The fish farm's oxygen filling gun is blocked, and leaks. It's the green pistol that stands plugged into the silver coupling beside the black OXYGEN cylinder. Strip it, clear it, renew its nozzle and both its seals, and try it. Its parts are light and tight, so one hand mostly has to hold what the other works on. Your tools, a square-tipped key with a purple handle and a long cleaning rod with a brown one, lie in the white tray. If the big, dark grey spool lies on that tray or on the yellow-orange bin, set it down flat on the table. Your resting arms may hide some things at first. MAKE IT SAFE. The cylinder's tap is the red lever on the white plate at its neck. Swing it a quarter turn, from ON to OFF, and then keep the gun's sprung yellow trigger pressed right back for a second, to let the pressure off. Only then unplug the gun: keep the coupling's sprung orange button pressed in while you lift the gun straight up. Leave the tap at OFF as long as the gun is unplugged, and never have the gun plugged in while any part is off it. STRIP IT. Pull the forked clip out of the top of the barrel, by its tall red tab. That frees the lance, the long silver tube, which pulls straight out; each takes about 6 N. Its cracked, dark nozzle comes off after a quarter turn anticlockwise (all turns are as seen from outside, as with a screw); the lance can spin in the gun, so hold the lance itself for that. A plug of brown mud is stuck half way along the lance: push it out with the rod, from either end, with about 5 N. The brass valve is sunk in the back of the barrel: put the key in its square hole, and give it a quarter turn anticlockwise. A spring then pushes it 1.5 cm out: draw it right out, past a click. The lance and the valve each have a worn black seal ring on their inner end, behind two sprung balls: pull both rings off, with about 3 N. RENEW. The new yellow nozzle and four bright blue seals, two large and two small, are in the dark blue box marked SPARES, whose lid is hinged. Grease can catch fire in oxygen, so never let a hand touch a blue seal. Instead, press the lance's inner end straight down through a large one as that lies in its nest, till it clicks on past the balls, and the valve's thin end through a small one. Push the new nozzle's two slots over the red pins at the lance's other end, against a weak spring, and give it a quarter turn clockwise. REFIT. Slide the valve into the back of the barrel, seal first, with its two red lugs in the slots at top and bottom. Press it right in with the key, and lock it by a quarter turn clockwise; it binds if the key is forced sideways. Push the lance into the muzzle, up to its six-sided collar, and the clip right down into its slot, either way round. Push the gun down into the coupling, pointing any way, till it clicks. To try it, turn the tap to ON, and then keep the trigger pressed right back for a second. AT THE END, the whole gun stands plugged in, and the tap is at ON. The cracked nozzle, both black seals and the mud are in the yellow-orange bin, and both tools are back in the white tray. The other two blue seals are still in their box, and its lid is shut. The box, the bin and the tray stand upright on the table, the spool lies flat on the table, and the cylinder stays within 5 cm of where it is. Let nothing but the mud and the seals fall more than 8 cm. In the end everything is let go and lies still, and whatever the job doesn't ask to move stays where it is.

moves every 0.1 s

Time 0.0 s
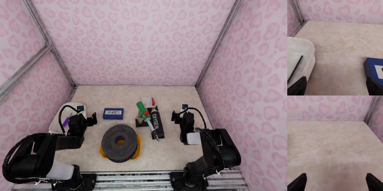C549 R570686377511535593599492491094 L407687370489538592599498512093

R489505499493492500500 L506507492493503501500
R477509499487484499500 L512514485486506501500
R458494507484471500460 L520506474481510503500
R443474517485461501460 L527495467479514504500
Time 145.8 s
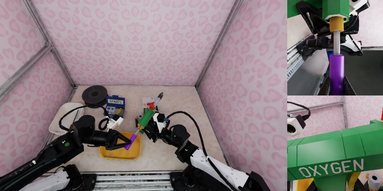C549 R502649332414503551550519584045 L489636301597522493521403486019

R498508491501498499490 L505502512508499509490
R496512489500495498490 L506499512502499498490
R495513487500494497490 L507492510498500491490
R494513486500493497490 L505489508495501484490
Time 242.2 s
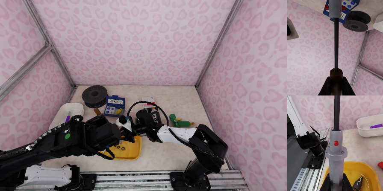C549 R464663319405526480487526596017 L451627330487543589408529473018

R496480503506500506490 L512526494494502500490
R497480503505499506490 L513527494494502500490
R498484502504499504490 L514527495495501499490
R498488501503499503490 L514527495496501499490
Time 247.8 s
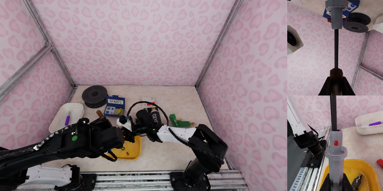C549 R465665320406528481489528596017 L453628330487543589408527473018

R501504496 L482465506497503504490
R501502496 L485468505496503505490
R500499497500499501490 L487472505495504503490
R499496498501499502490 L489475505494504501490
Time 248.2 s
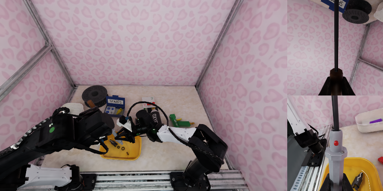C549 R465666319406529481490529595017 L446614333485541590408528472017

R499494498502499503490 L489485506493500493490
R498493499503498503490 L488491507494496484490
R498493499503498503490 L475510510493486473490
R498493499503499503490 L463523512493478464490
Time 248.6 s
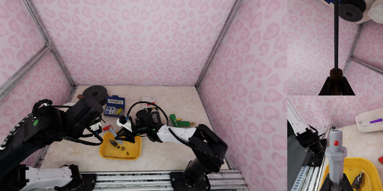C549 R465666319406529481489530595017 L435610336477545586417537458017

R498494499502499503490 L452535515494470457490
R498494499502499503490 L453543517494468454490
R498494499503499503490 L457551522495465452490
R498494499503499503490 L461555526497463450490
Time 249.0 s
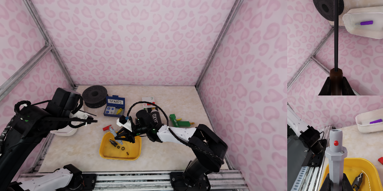C549 R465665319406528481489529595017 L408623338457560567464557426017

R499494499502499502490 L464559529500460448490
R499496499 L466561531502458447490
R499497498 L471564533504456446490
R499497499 L474565535506454446490
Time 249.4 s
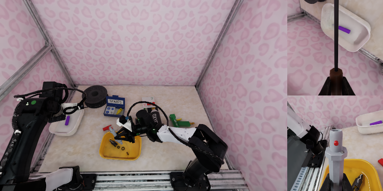C549 R465665319406528480489528595017 L388642342456581539532555423017

R500497499 L481568536507453447490
R500498500 L485571537507451447490
R500498500 L490575537507449448490
R500498500 L493577536506447449490
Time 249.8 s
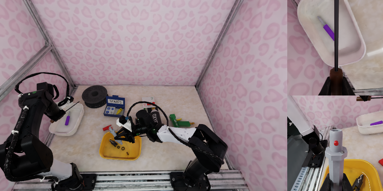C549 R465665319406527480488528595017 L377666347478596518586528458017

R500498500 L499569531505454456490
R500498500 L504562526505462462490
R500498500 L510539517504477474490
R500498500 L513522509503489483490
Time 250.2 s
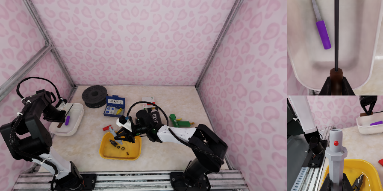C549 R465665319406527480488528595017 L373684351498599511600502494017

L514508507504497489490
L514505506504499490490
L514504506504500491490
L514505506504500491490
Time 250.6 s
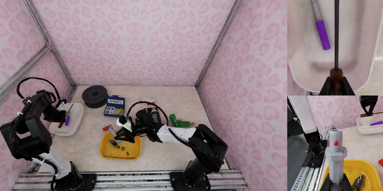C549 R465664319406527480488528595017 L373685351499599511600501496017

L513504506504501491490
L513504506504501491490
L512505506504501492490
L510504504503501493490
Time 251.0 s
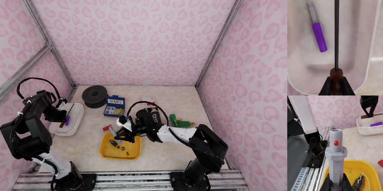C549 R465664319406527480488528595017 L375685352503599513600497496017

L507503503502500495490
L504501503502500497490
L502501502
hold
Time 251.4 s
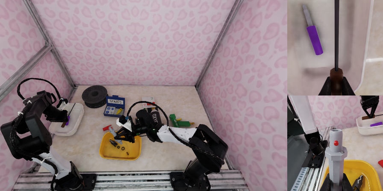C549 R465664319406527480488528595017 L377686353507599516600494496017

hold
hold
hold
L496512502501499502490
L492525506502498503490
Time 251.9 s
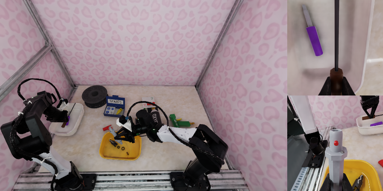C549 R465664319406527480488528595017 L377688353507598516600493496017

L493533506502499503490
L493532507503499503490
L494531507503500504490
L494532506503500504490
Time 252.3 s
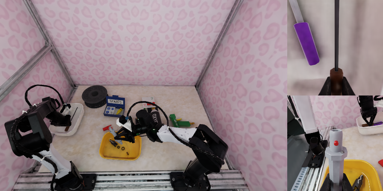C549 R465664319406527480488528595017 L377700352507598516600493497017

L495528504502500503490
L496523502500500502490
L497511501
L497503500500500502490
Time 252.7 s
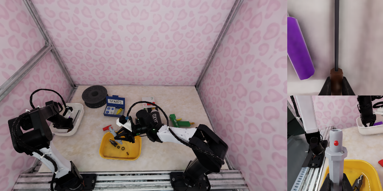C549 R465664319406527480488528595017 L377707352508599515600493497017

L498500499
L498500499
L498500499499500502514
L498500499499500502514
L498500499499500502512
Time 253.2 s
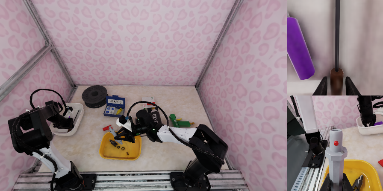C549 R465664319406527480488528595017 L377707352508599515600493497029

L498500498
L499500498
hold
hold
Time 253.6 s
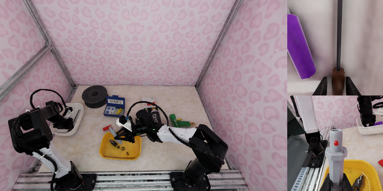C549 R465664319406527480488528595017 L376707352506599514600494497029

hold
hold
hold
L503491495498500498500
L506484489495500497500
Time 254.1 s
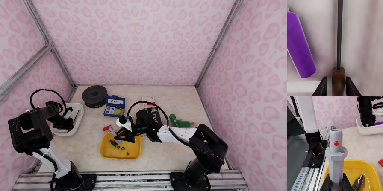C549 R465664319406527480488528595017 L377707350507599512600493498029

L508465490496500496500
L507447496498500497500
L514434509505501498500
L524433517509502498500
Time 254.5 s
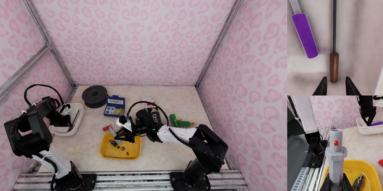C549 R465664319406527480488528595017 L378694351507599512600493498029

L546444527513505496500
L562454537517508495500
L574465541519511493500
L578470544520511493500
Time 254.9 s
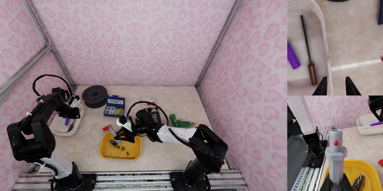C549 R465664319406527480488528595017 L397683361511597524599492485029

L578478545521511493500
L579486545520511493500
L579493544521511493500
L579496546522512493500
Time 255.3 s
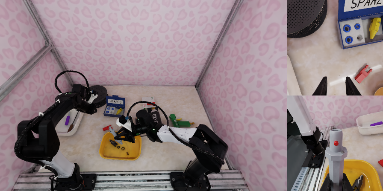C549 R465664319406527480488528595017 L422681372519591536595492469029

L579505545521512492500
L578513545520512492500
L572521540517511493500
L566523535515511493500
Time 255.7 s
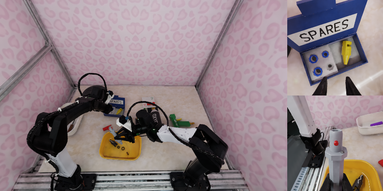C549 R465664319406527480488528595017 L446689381529585543589493454029

L545516524510508495500
L526509515506505497500
L512500510505503498500
L507496510505501498500
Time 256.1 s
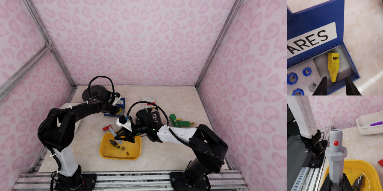C549 R465664319406527480488528595017 L455694383533584544586493449029

L505496509504501498500
L504496509504501498500
L503497508504501498500
L504497508504501498500
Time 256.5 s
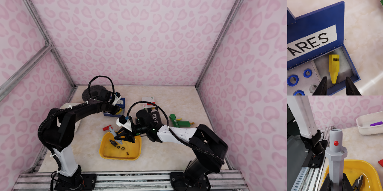C549 R465664319406527480488528595017 L455694384533583545586493449029

L504498507503501498500
L503499504
L503499502
L503498501
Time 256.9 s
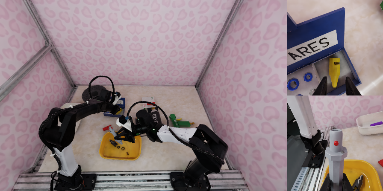C549 R465664319406527480488528595017 L455694385534581547586493449029

L502498500
hold
hold
hold
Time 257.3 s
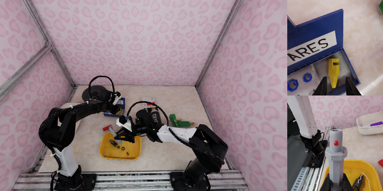C549 R465664319406527480488528595017 L456694385535581547585493448029

hold
L502502505502499500505
L503506510504499499505
L504516513504499499500
L504526513
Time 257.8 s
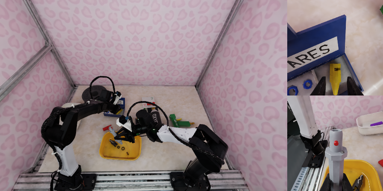C549 R465664319406527480488528595017 L457696388536579549585494448034

L504528508500498500500
L503526504
L502517500499499501500
L501511498499499501500
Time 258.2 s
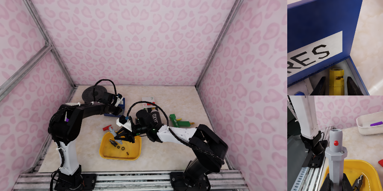C549 R465664319406527480488528595017 L458703390536580548586493449034

L500507498
L499506497
L499506497
L499507496
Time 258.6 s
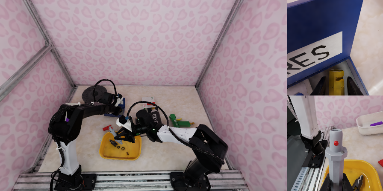C549 R465664319406527480488528595017 L458703390536580549586493449034

L499506497
L499506497
L498505497
L498504498
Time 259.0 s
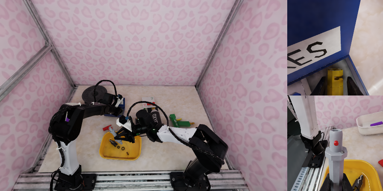C549 R465664319406527480488528595017 L458704389536580548586492449034

L498502500
hold
L499500501500500501467
L500499501500500501467
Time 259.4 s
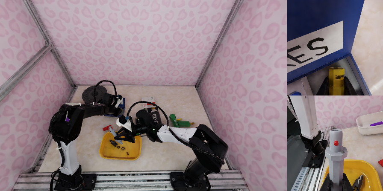C549 R465664319406527480488528595017 L457705389534581548586493450023

L500499501500500500479
L500499501500500500479
L500499501500500500479
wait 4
R502508500501498494490 L499496498498500501490
R505515500503497489490 L499492495497500501490
R505510504507494483490 L498484494497500501490
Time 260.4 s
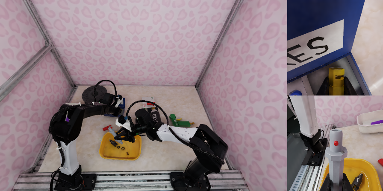C549 R465664319408532479487526596017 L457705388534582546586493450023

R506506507511492479490 L499475494
R505497511514489476490 L498467495499501501490
R507499512515488474490 L498460496501502501490
R507503512515487471490 L490453495504504504490
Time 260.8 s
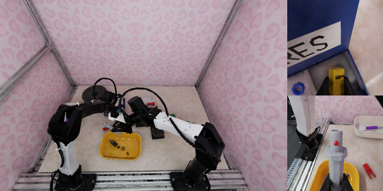C549 R461652325414547480481507598017 L457701387532584543586492450023

R508505511515486469490 L482450493506507508490
R504502512514488473490 L464448486510512514490
R501499511513489477490 L449446482514517520490
R502505506507493484490 L435444475517520525490
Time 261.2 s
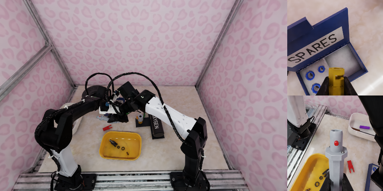C549 R457642332424563484471490595017 L447687384527584548580508441023

R500509503502495489490 L430448467518522528490
R503516500498498492490 L431451463521525533490
R500515500497499495490 L433452464525527537490
R500516499497499496490 L438458455528531545490
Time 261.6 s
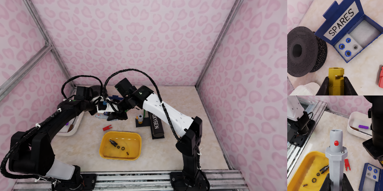C549 R457641333427566484469488594017 L425671374514578561559543432023

R500515499497499496490 L443462448529533551490
R500515500497499496490 L461476435527536556490
R500515500497499496490 L476485429525537560490
R500515499497500496490 L496483429521533558490
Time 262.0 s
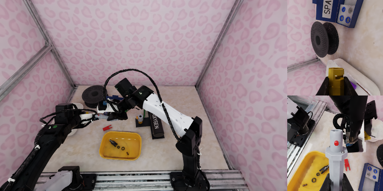C549 R457641333427567484468487594017 L413664351500564577504577436023

R500515499497500496490 L508476433519527555490
R500514499497500496490 L518461446516519544490
R500512499497500497490 L516459454512510535490
R500508499498500498490 L513450465509505527490
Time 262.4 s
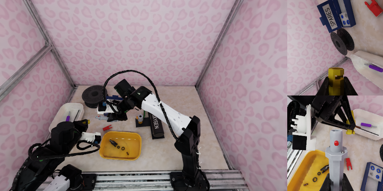C549 R457644333429568483468490594017 L426650334504547588453579460023

R501503499 L510434472511502522490
L508426479512500514490
L510431485510500508490
L510458494507498503490
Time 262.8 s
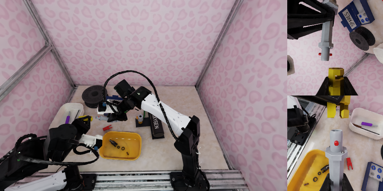C549 R457645333429568483468491594017 L438627327512537592438575478023

L512479501506497498490
L505499503503497499490
L502505502501498499490
L499504501501498498490
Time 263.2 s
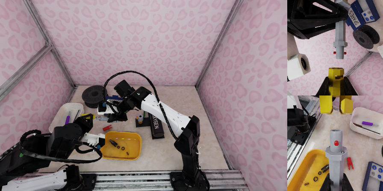C549 R457645333429569482468491594017 L441625327511536593437574479023

R500498500 L499503501501498498490
R500498500 L498501501501498497490
R500498500 L498501501501498497490
R500497500 L498501501501498497490
R500497500 L498501501501498497490
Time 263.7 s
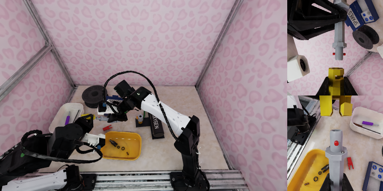C549 R457645333430569482468491594017 L441625327511536592437574478023

R500497500 L498500501501498497490
R500497500 L498498500502498497490
R500497500 L498497500
R500497500 L498498500
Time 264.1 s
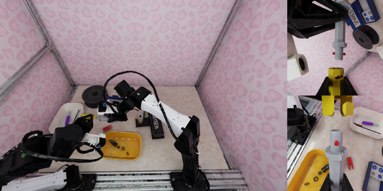C549 R457645333430569482468491594017 L440625328510535593439576478023

R500497500
R500497500
R500497500
R500497500
R500498500 L501504499499501502490
R500497500 L502507499499501502490
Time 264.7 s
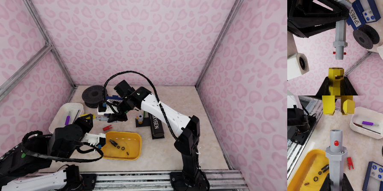C549 R457645333430569482468491594017 L440625328510535593439576478023

R500497500 L502506499
R500498500 L501504500
R500498500
R500498500
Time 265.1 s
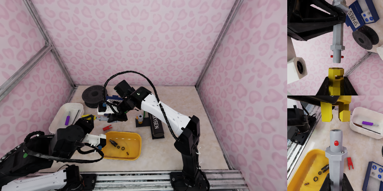C549 R457645333430569482468491594017 L441627327511535593438575478023

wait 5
L502502500499501502490
L503503501
L505505502498501504490
L508507503498501505490
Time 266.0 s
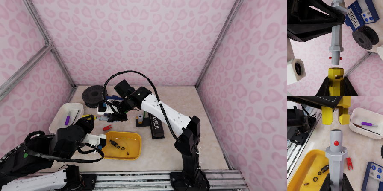C549 R457645333429568483468491594017 L441627328510536593437575478022

L510509504497501506490
L510510504497501506490
L510510503497501506490
L509510503497501506490
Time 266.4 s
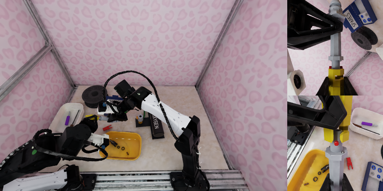C549 R457645333429568483468491594017 L444629329508538592434571477022

L507508502497501505490
L504506501498501504490
L502504500498501503490
L501503499
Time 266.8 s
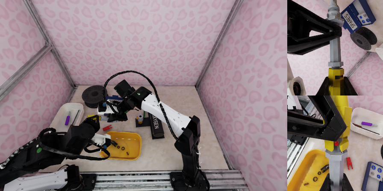C549 R457645333429568483468490594017 L445630330508539592433570476022

L501503499
L501503499
L500503499
L500502499
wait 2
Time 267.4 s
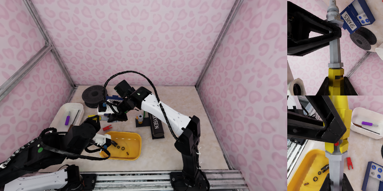C549 R457645333429569483468491594017 L445631330507540591432569475022

hold
hold
hold
hold
